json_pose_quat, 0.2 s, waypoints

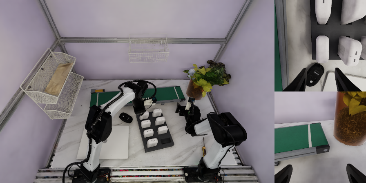R 424 -291 80, 95 -6 -30, -8 -100 -4, 93. L 349 31 126, 5 -21 -98, -98 -20 -1, 47. Camera -119 70 887, 64 -2 -77, -2 -100 1
{"right": {"position": [0.424, -0.291, 0.080], "rotation": [0.008, 0.805, -0.041, 0.592], "gripper": 0.093}, "left": {"position": [0.349, 0.031, 0.126], "rotation": [0.064, 0.770, -0.629, 0.086], "gripper": 0.047}}

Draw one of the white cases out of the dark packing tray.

{"left": {"position": [0.353, 0.020, 0.083], "rotation": [0.066, 0.767, -0.631, 0.091], "gripper": 0.046}}
